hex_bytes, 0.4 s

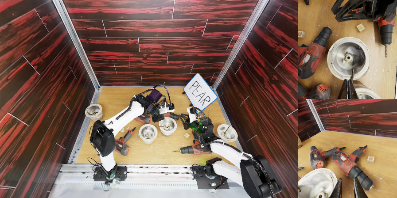R 215 730 446, -56 23 80, 83 16 53, 19. L 82 700 410, 54 84 6, 16 -2 -99, 0. Camera 897, -1 78 63, 100 1 0

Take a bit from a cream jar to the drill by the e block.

7F38028027F77E77E7CEB79F85577F7FD7518C1FFF
